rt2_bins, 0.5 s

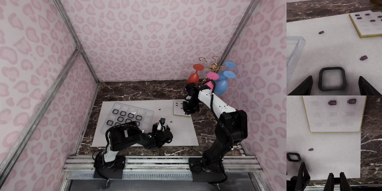R 307 -220 122, -4 8 -100, -14 -99 -8, 12. L 253 -47 29, 85 -21 -48, -24 -97 0, 75. Camera -117 36 887, 60 6 -79, 4 -100 -5

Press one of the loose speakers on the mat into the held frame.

0 128 128 128 128 128 128 255 127 130 116 136 132 128 50
